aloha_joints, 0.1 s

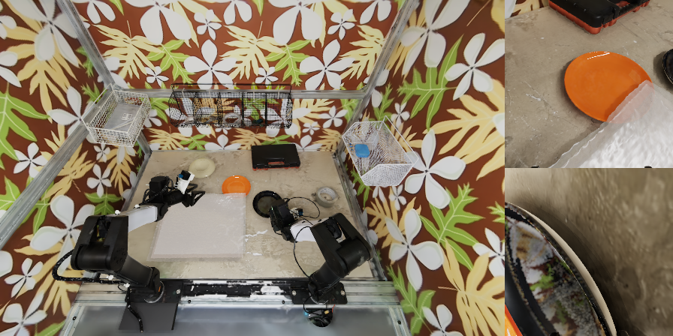R joints 27 92 28 18 9 99, 323 -156 23, 66 20 -73, -70 -20 -69, 32. L joints -2 90 39 19 41 15, 384 185 128, 60 -67 -43, -70 -71 13, 54. Camera -114 -62 906, 63 1 -78, 1 -100 0
[-0.029, 1.573, 0.674, 0.326, 0.715, 0.267, 0.57, 0.479, 1.606, 0.486, 0.322, 0.155, 1.727, 0.34]

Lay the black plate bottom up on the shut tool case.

[-0.037, 1.504, 0.545, 0.719, 0.821, -0.139, 0.58, 0.479, 1.606, 0.486, 0.322, 0.155, 1.727, 0.34]
